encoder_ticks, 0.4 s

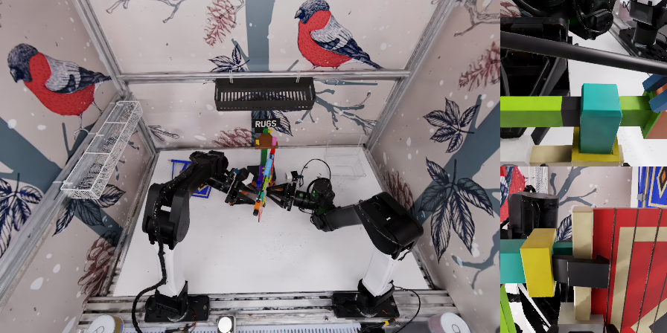R joints 25 106 40 65 -47 88, 339 -10 182, 30 96 0, 1 0 -100, 25. L joints -16 114 92 -74 72 97, 307 49 199, -29 -90 -33, -95 31 -1, 37. Camera -126 65 876, 65 -1 -76, -2 -100 -1
2334,3252,2500,2786,1509,3053,25,1867,3350,3089,1211,2865,3156,37

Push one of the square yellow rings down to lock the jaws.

2331,3255,2494,2775,1512,3049,0,1907,3383,3144,1060,2861,3272,38
